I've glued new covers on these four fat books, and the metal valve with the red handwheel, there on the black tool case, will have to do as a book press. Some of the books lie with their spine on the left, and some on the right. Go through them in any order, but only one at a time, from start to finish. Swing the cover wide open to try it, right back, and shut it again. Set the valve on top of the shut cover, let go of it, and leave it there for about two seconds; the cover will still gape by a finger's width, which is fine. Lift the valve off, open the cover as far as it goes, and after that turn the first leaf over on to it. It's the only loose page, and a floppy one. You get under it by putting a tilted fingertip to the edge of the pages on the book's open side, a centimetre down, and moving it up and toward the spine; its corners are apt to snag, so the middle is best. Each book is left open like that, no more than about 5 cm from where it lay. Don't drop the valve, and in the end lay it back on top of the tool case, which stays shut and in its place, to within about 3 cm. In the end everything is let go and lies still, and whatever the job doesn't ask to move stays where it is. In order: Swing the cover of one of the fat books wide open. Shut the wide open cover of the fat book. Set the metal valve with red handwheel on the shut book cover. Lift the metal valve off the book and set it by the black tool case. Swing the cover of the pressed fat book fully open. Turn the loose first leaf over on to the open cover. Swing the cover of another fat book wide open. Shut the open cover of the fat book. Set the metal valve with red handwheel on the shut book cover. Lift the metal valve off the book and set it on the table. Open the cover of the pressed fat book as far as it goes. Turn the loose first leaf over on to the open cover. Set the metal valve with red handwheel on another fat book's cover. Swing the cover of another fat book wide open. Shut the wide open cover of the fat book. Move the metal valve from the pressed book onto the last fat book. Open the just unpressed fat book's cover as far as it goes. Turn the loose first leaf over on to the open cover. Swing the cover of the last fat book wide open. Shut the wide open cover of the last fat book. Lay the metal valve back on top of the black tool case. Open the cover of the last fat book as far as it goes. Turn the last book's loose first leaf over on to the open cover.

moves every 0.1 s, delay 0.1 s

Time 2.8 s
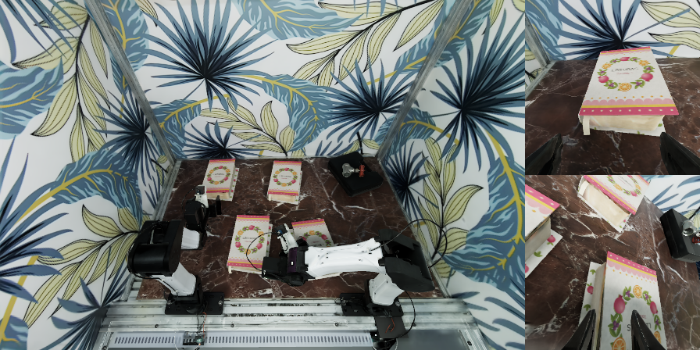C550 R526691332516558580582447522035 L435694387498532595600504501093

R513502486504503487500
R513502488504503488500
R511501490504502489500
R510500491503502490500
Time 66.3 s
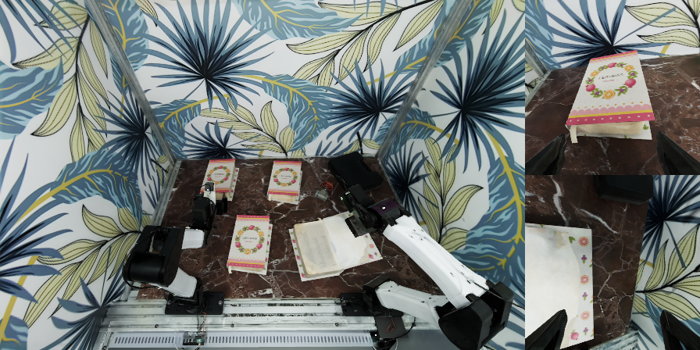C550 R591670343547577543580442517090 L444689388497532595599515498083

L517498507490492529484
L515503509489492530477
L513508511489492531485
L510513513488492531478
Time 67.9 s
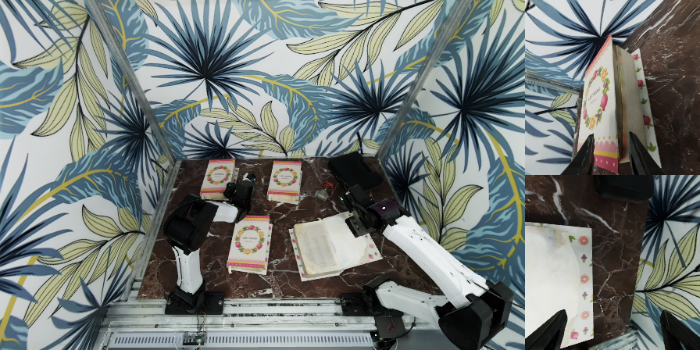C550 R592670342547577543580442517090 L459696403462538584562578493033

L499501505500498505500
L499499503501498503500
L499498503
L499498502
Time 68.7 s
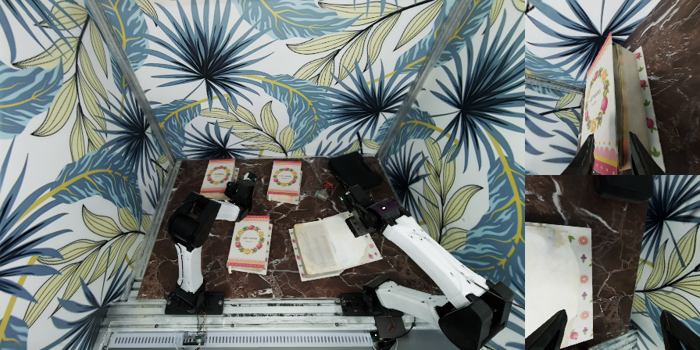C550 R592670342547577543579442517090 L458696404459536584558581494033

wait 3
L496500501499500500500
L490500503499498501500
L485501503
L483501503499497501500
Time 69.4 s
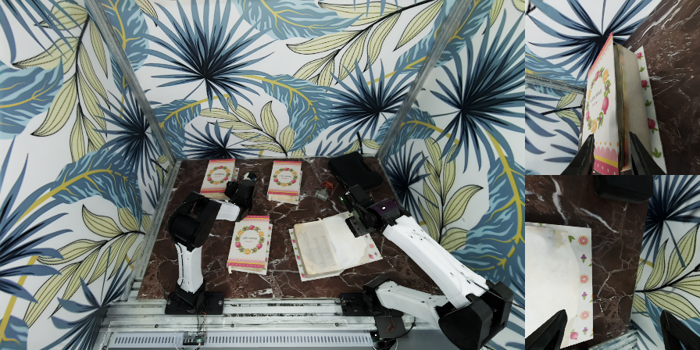C550 R592670342547577543579442517090 L458696405458536583558582494033

L482498503499497501500
L484494502499497501500
L484486501499500497500
L480477501500501494500
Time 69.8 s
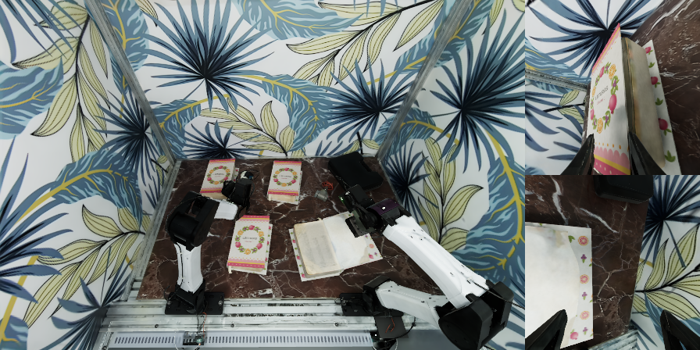C550 R592670342547577543579442517090 L454696405455536582557582495033

L476470501502503489500
L477466500504505486500
L480472498504507484500
L484481496502508483500
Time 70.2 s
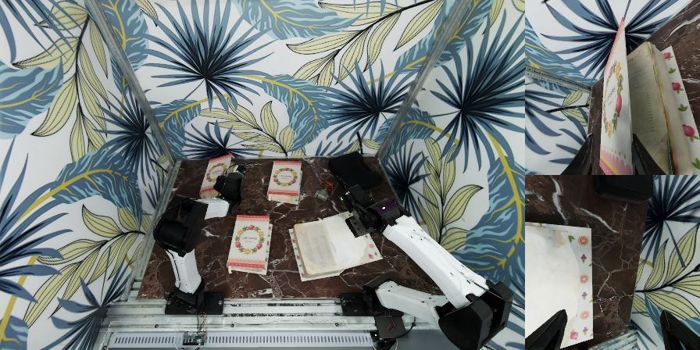C550 R592670342547577543579442517090 L447687407459536584564577498033

L485486495502508482500
L486488495502508481500
L485488494502508481500
L486487495502508481500
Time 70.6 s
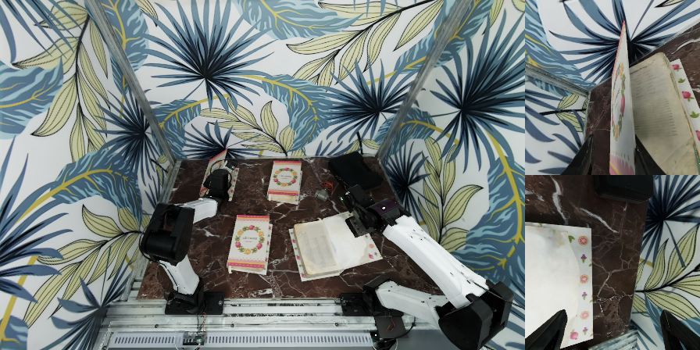C550 R592670342547577543579442517090 L441681407469538587574567498033

L486488494502508481500
L486489494503508481500
L486491494503508481500
L486491494503508481500
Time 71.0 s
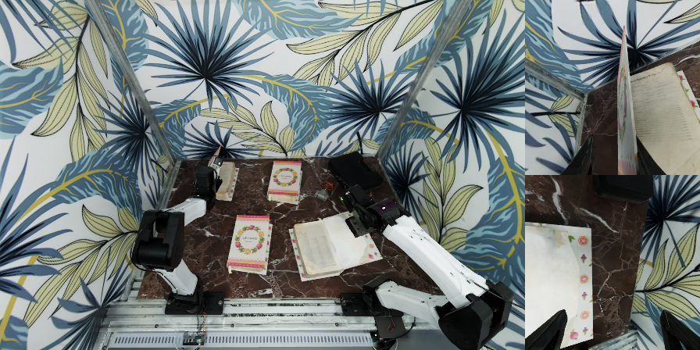C550 R592670342547577543579442517090 L434677408478538590584555497033

L485491495503507481500
L484491494503507481500
L483493494503506481500
L483493495504506480500
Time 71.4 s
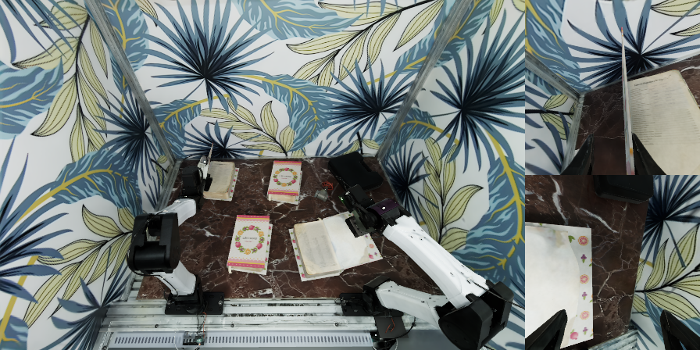C550 R592670342547577543579442517090 L426676408486538591591541497033

L483494496504506480500
L482495497505506479500
L481499498505506479500
L480503500505506478500
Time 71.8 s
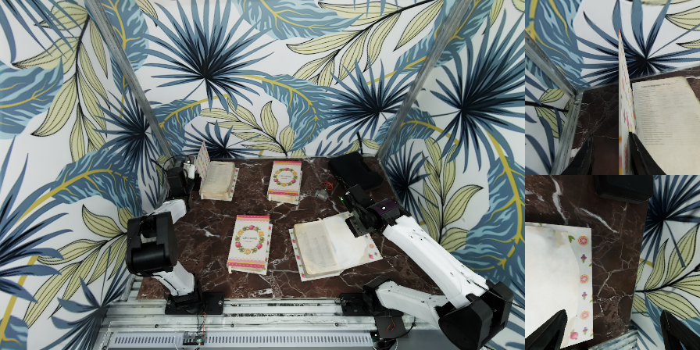C550 R592670342547577543579442517090 L417675408493537593597525497033

L480510501505507477500
L479511501505507476500
L479515502505506475504
L480517502505506475500
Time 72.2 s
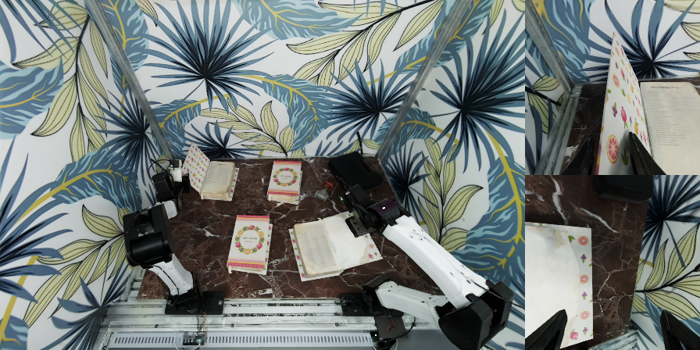C550 R592670342547577543579442517090 L406681408500535594600505498034

L489509503506506480500
L493510502505506481514
L496512502505506483514
L494516501504505484508
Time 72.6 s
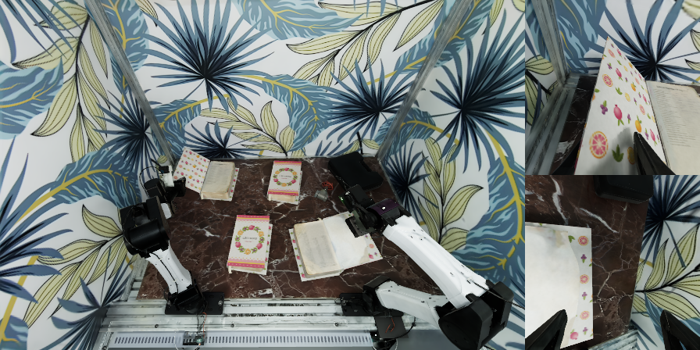C550 R592670342547577543579442517090 L400689408507532594599485498046

L495512500503504486500
L501507500503505488518
L504503500504505490518
L504504500503505492510
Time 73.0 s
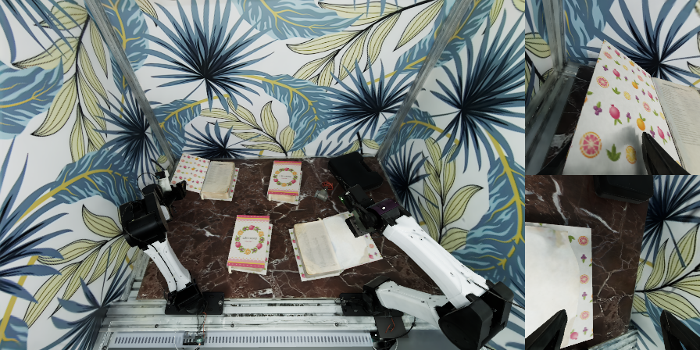C550 R592670342547577543579442517090 L397696409511531594596473498063

L504504499502504493500
L504503499502504493500
L505503498502504493500
L504505498502504494500
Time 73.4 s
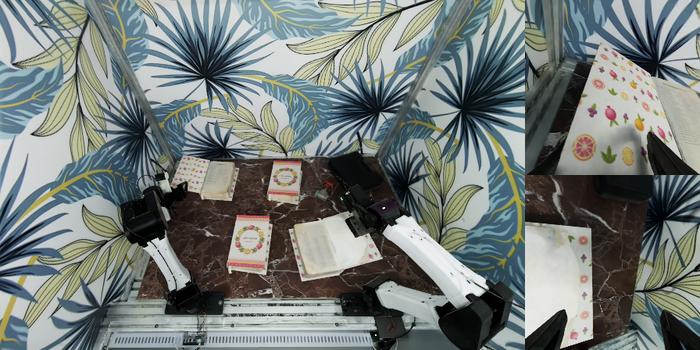C550 R592670342547577543579442517090 L397699409513530595595468497068

L503505498501504494500
L502503498501503495500
L502499498502503496500
L501497497502503497500
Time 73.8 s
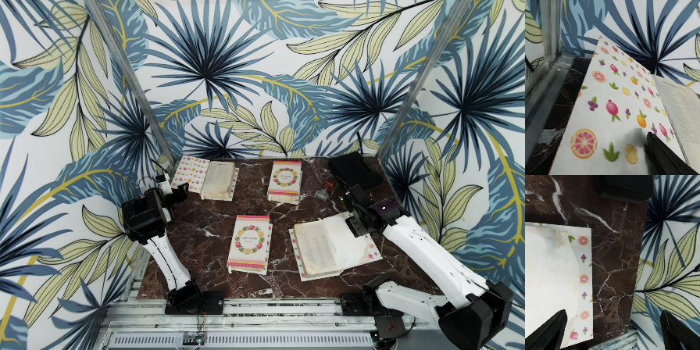C550 R592670342547577543579442517090 L398701409515529594593464496068

L501497497501503497500
L501498497501503498500
L502498497501502498500
L502499498
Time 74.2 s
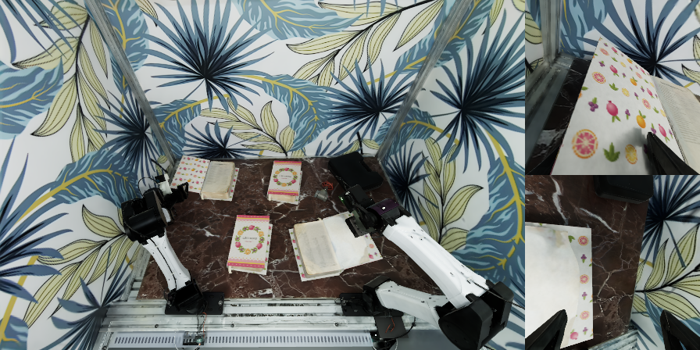C550 R592670342547577543579442517090 L398701409516528595593463495068

L502499498
L502501498
L501501498
L501502498
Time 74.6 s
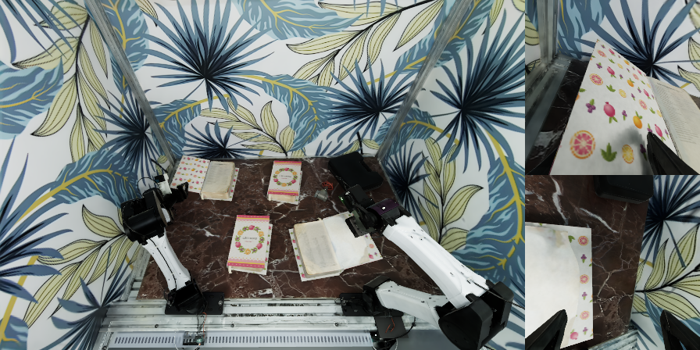C550 R592670342547577543579442517090 L398700409517527595592462494068

L500502498
L500502498
L500502499
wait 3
L503486500501500508500
L505471499502500516500
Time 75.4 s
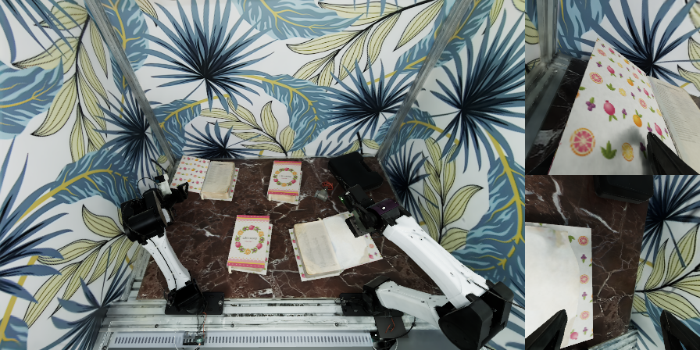C550 R592670342547577543579442517090 L398700408518527595592462494068

L511456499502500524500
L514444501503500529500
L522445501502500531500
L526456499499499530500
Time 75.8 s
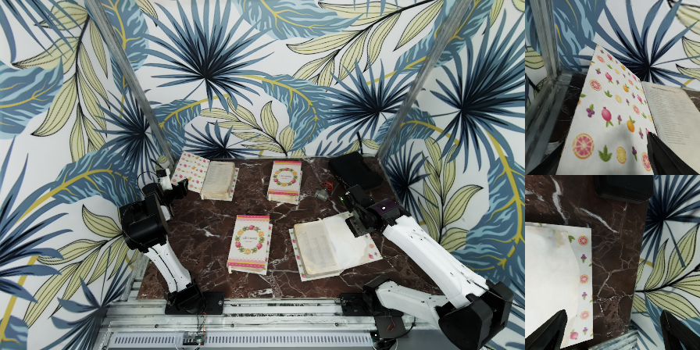C550 R592670342547577543579442517090 L401688408512528595598481493068

L527470497496498528500
L527479495494497526500
L525486494493496524500
L525490493493496522500
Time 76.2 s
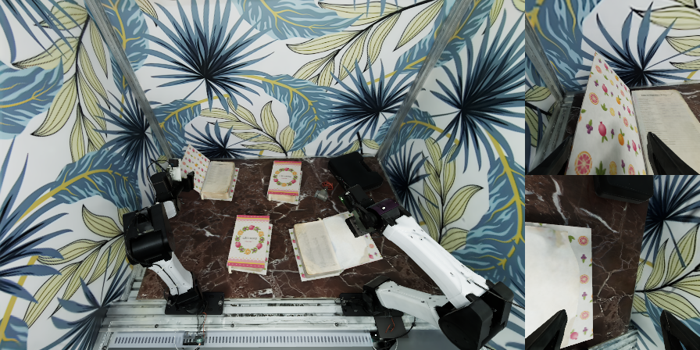C550 R592670342547577543579442517090 L411676409506530595599507492068

L525493493493496521494
L525496493494496520494
L526500493494496518479
L526503492495495517482
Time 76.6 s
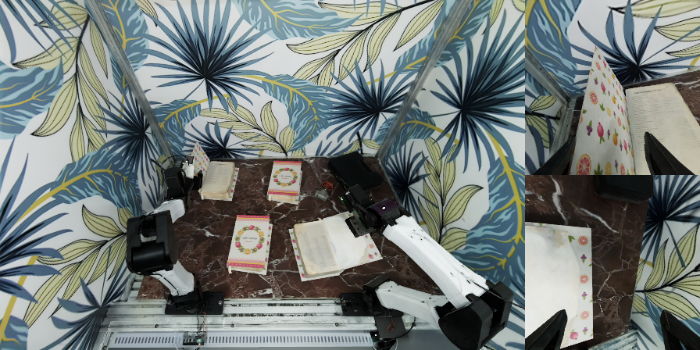C550 R592670342547577543579442517090 L421674409499534594597525492059

L525505492495495516477
L523504492496494516486
L518502493496493517493
L515502494497493518500
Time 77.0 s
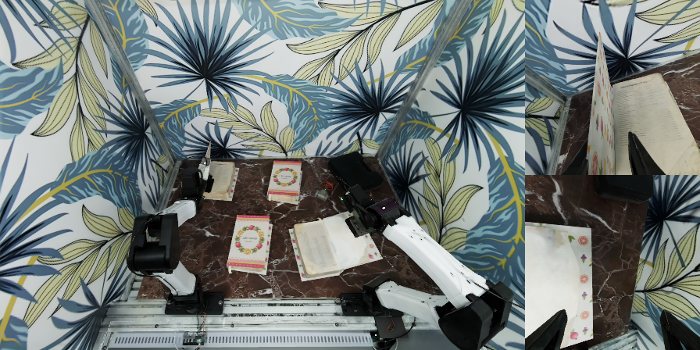C550 R592670342547577543579442517090 L432677407494539592592537490032

L512504495497492519500
L511507495496492519500
L510512496495492519500
L510515497495492519500
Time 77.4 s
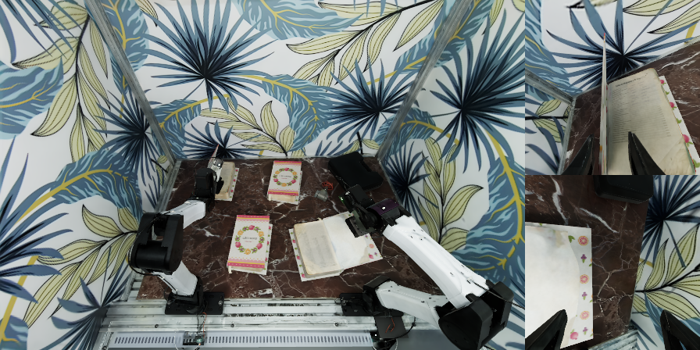C550 R592670342547577543579442517090 L440679406486540591586551491032

L509514498496491520500
L509512499497491520500
L508508501498490520500
L508505503500490519500
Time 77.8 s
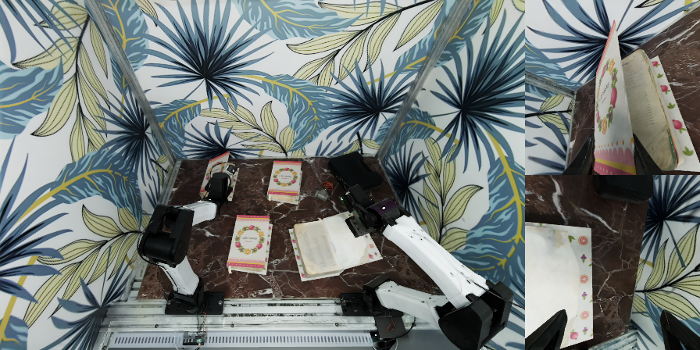C550 R592670342547577543579442517090 L445688405475544586576565489032

L509504504501490517495
L510505504502491516495
L512506503503491514495
L513507503503491513500
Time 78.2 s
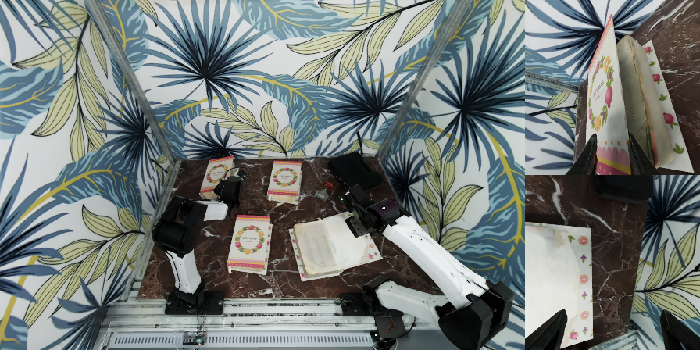C550 R592670342547577543579442517090 L450695404464542583564576489027

L512503503504493509500
L510498503504494506500
L512489502505495502500
L516484502504496500500
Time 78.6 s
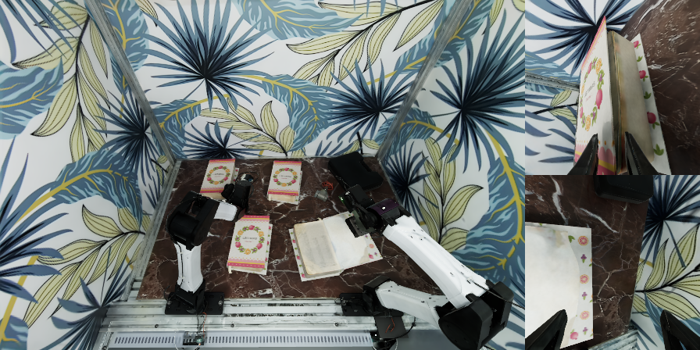C550 R592670342547577543579442517090 L455700404458540582558581490026

L515477502503496495505
L510473500501496492505
L504469498500496490505
L503462497500497488500
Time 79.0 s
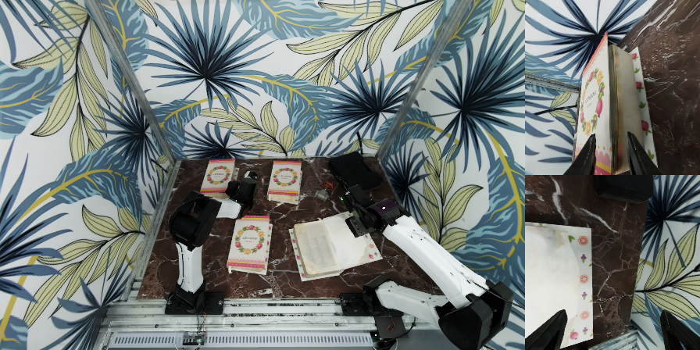C550 R592670342547577543579442517090 L459696405459540582561579492031

L503467498501498490500
L503477498501499493500
L502489497500499497500
L501492498
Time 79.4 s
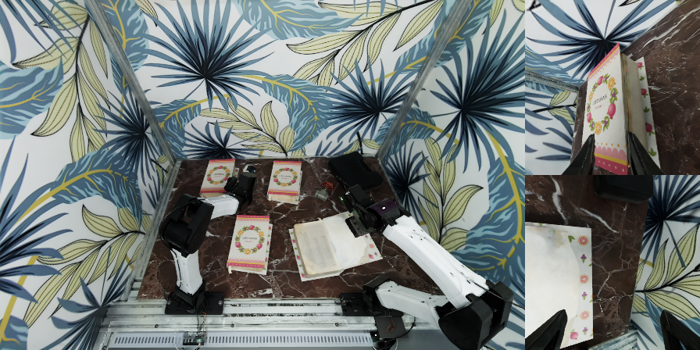C550 R592670342547577543579442517090 L460690405461543582568573494032

L501490499
L501489500
L501488500
L501487501
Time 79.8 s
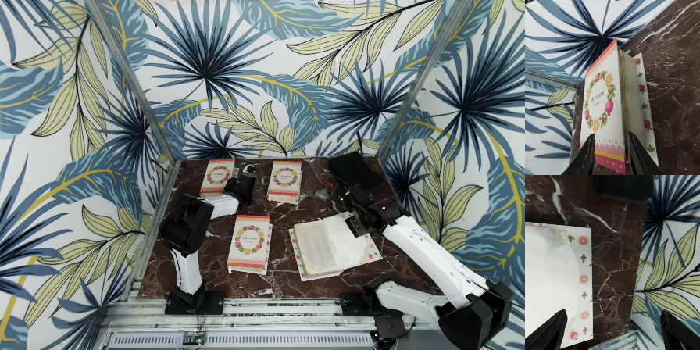C550 R592670342547577543579442517090 L460690404461545580568573493032

L500490501
L500494501
hold
hold
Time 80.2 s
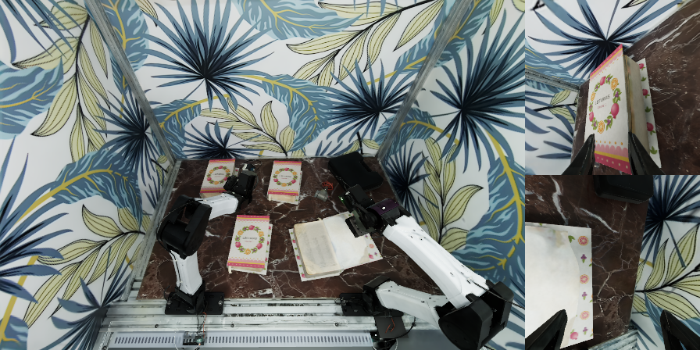C550 R592670342547577543579442517090 L460687405461543581569572495032

hold
L515500498499502497500
L530499497498505493500
L543499495497507490500
L536502495497506491500
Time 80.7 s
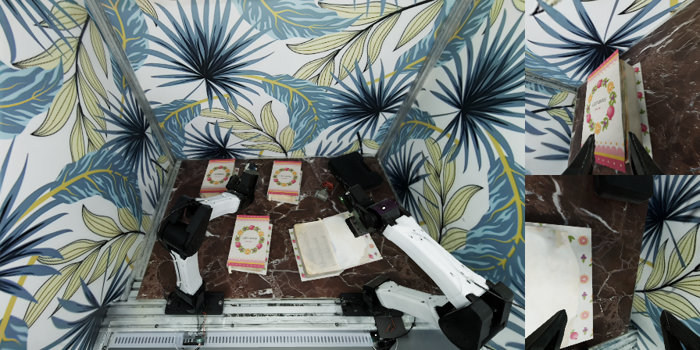C550 R592670342547577543579442517090 L465686405464544582571570493032

L536507494495506491500
L537510493494506491500
L544510493494508490500
L538513494494507493500
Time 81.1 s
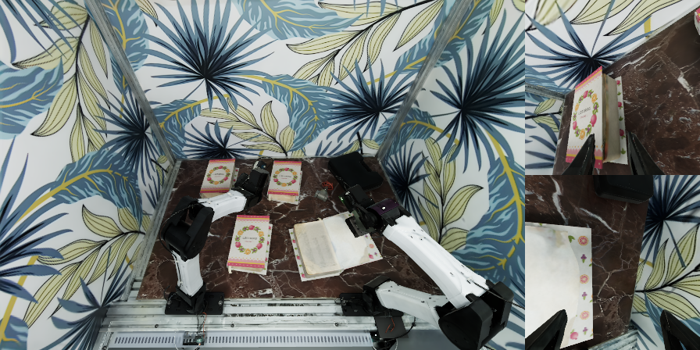C550 R592670342547577543579442517090 L477682404474547584578562489032

L537519493492507494513
L538522493492506494513
L545522491491507493507
L537520492492506495500
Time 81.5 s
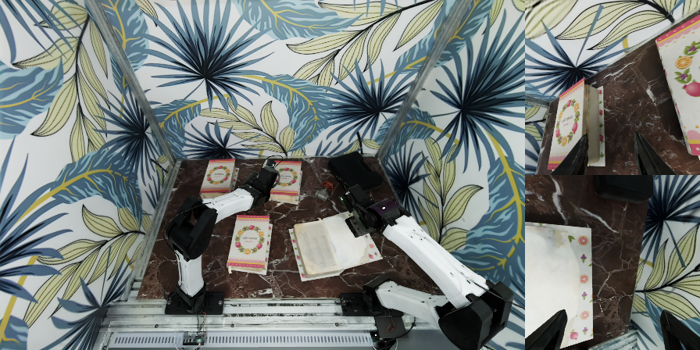C550 R592670342547577543579442517090 L489681402484550585582555483044

L537520492492506495510
L537520492492506495510
L544521492492507494505
L538522491493507495500
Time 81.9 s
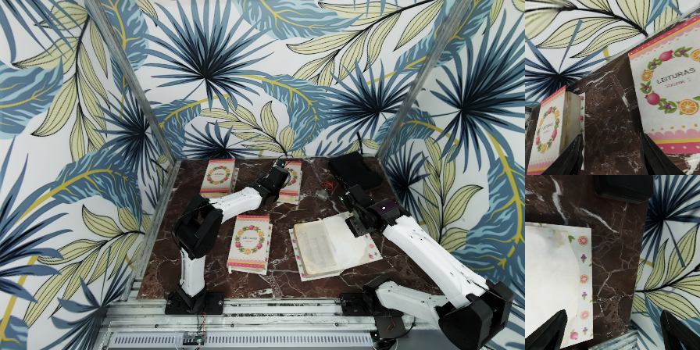C550 R592670342547577543579442517090 L501680401492553584585548477054

L538522491493507495509
L538523492492506495509
L546521492492507495505
L538521492493506496500
